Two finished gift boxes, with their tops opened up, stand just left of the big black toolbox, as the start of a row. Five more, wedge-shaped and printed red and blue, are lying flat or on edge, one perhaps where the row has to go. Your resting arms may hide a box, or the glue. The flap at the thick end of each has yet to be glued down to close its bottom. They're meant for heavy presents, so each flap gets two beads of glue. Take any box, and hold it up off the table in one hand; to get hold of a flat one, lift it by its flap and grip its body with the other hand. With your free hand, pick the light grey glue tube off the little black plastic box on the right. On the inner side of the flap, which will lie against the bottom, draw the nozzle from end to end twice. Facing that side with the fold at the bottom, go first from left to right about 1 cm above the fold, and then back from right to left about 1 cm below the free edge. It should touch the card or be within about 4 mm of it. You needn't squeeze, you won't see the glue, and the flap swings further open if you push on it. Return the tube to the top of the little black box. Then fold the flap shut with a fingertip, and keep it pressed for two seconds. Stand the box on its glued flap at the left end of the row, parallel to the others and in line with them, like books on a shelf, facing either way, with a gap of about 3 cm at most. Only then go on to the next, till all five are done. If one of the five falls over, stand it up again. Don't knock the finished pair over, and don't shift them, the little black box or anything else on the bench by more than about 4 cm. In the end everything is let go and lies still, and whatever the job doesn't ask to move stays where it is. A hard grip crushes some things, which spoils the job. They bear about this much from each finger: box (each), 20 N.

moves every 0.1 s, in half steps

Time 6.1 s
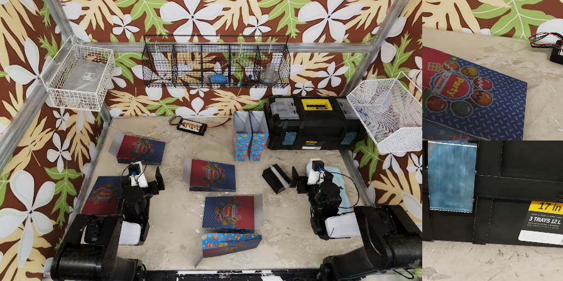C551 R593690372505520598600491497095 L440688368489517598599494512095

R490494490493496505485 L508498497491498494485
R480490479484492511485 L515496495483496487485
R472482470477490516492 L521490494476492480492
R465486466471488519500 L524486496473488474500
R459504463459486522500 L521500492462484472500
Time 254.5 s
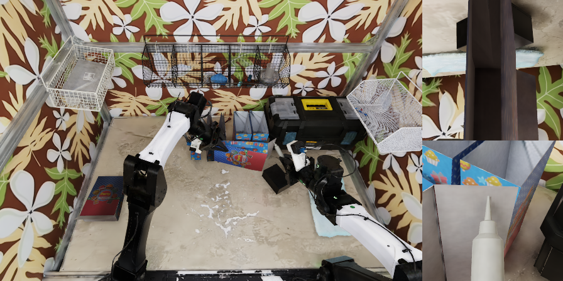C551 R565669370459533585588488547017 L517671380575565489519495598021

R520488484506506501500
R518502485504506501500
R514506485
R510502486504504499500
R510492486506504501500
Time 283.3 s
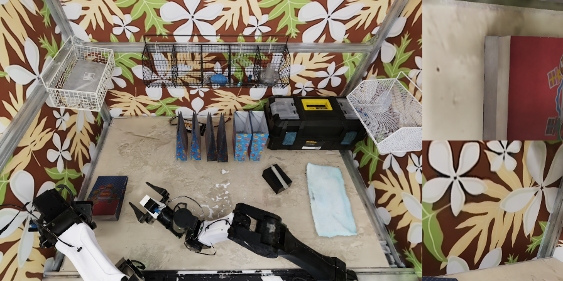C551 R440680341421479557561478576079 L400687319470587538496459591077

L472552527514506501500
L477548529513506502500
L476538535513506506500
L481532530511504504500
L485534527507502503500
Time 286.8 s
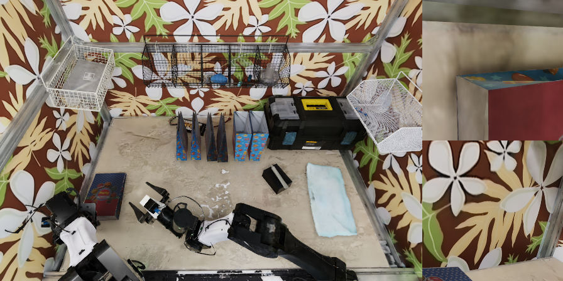C551 R440680341421479557561478576079 L394704330470584545498453588002

hold
hold
hold
hold
hold
R500500500502500502516 L500498500500500500496
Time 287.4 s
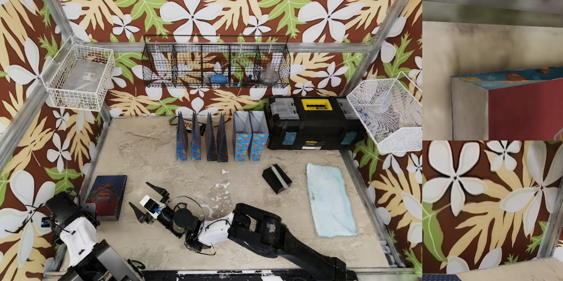C551 R440680341421479557561478576083 L394704330470584545498453588002

R500500500502500502516
R500500500502500500508
L500498500500502500508
hold
hold
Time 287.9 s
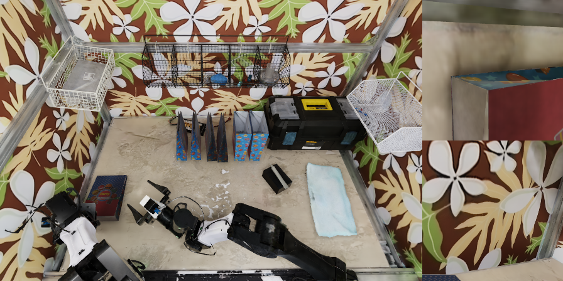C551 R440681341421478557561477576095 L394704330470585544498453588001

L501490504
L501482506
L502458510498502502500
L502438514497504505500
L512424522492512512500
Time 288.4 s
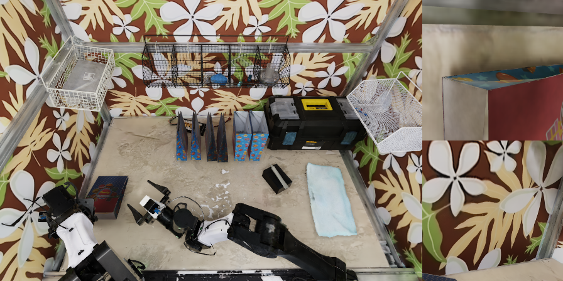C551 R440681341421478557561477576095 L394697333471585544501454589002

L518418523487516517500
L521438515485514517500
L525444514481514518500
L529446515477516520500
L525450516479514520500
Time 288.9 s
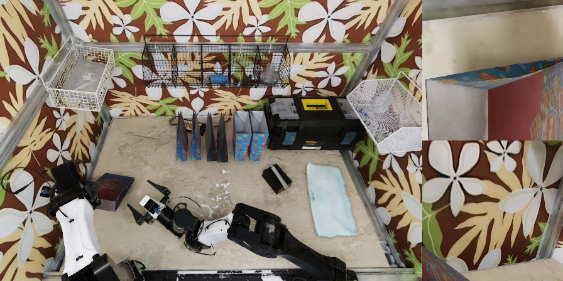C551 R440681341421478557561477576095 L400683340468584543519461590002

L524450520480514522500
L526456520476514523500
L521462517477512520500
L524456522480512522500
L524456522478512522500
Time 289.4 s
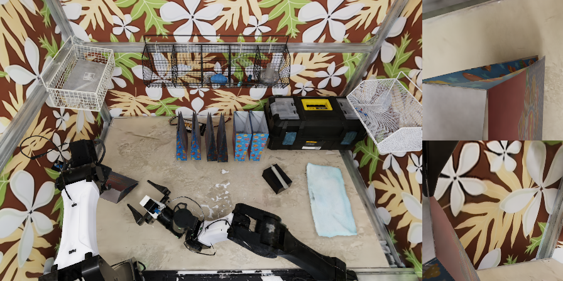C551 R440681341421478557561477576095 L407672348464585539536474590002

L520460521480510522500
L523458524480512522500
L520460519480510524500
L518460519482510524500
L509474506485506519500
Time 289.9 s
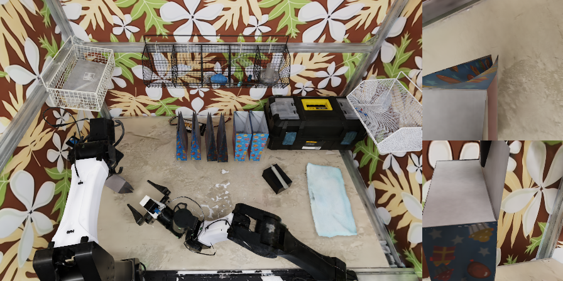C551 R440681341421478557561477576095 L414663357459584537549486586002

L502480502487504517500
L500480500486504515500
L501478506488504514500
L503480508490506514500
L503484504490504512500
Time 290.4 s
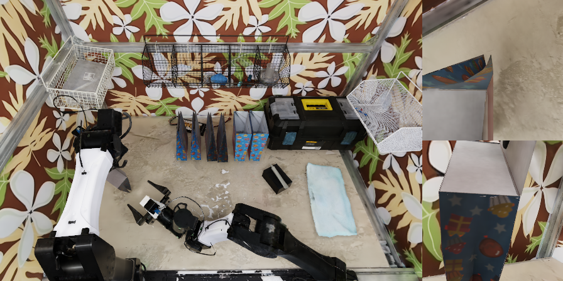C551 R440681341421479557561477576095 L417659359456583534554493584002

L498488500490502512500
L498488502492502512500
L498488502492502512500
L498488502492502512500
L496490501494502509500
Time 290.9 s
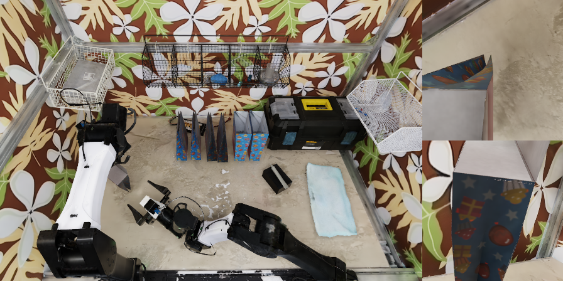C551 R440681341421479557561477576095 L418657361455583533556498583002

L493496497496500509500
L491498496495498507500
L491498496497498507500
L493498497497498507500
L493500497499498506500
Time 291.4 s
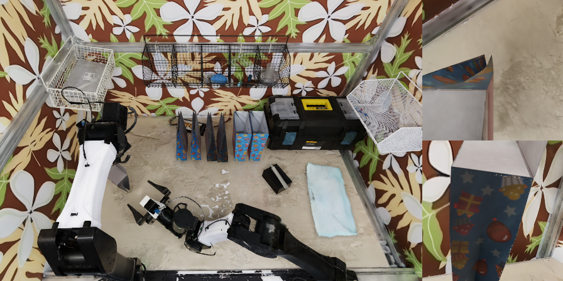C551 R440681341421479557561477576095 L418656361453582532557500582002

L493500497
L496500499
L496502499
hold
hold
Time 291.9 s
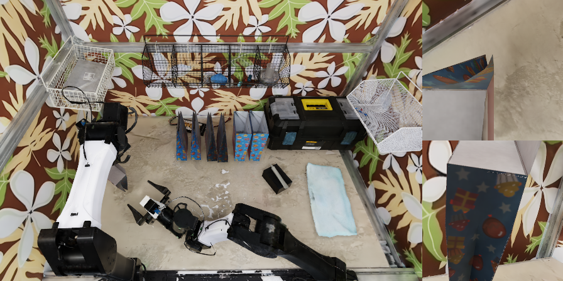C551 R440681341421479557561477576095 L417656360452582532556501583002

hold
hold
hold
hold
hold
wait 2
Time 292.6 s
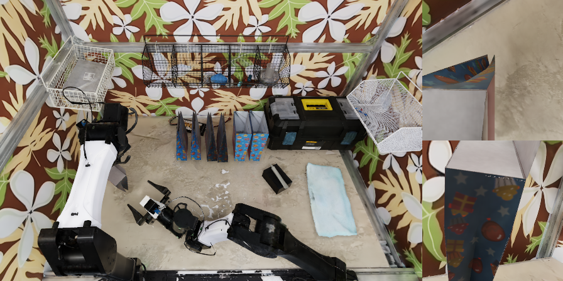C551 R440681341421479557561477576095 L417656360452582531556502583002

hold
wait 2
R487486498489496508495
R475474494478492516495
R457466508477492516495
R440460517478492516495
